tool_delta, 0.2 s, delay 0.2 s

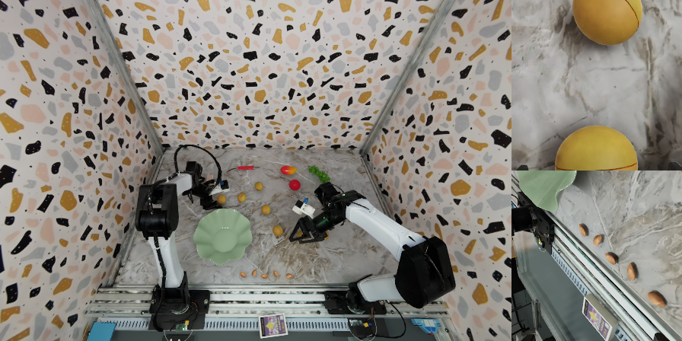R 156 726 304, -72 65 -26, 62 76 19, 66. L -162 843 545, 55 81 19, 18 10 -98, 78. Camera 876, 1 76 65, 100 -1 0

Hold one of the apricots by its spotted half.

R500500500500500500499 L495499510502499498499
